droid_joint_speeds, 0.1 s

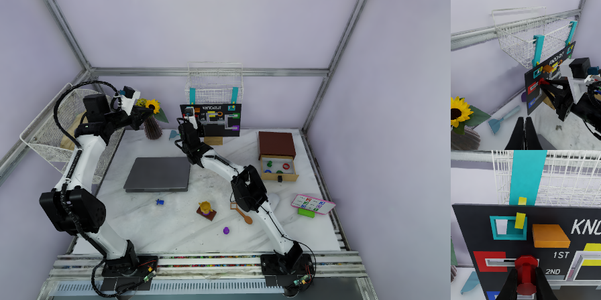R joints 45 139 124 10 45 0, 559 77 256, 100 -1 -7, -1 -100 6, 17. L joints 7 98 101 -26 49 19, 483 237 370, 69 -68 -26, -70 -71 -1, 0. Camera -130 -54 881, 63 -1 -78, -1 -100 1

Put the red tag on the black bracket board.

[0.03, 0.12, 0.23, -0.10, 0.04, 0.00, 1.00, 0.00, 0.00, 0.00, 0.00, 0.00, 0.00, 1.00]
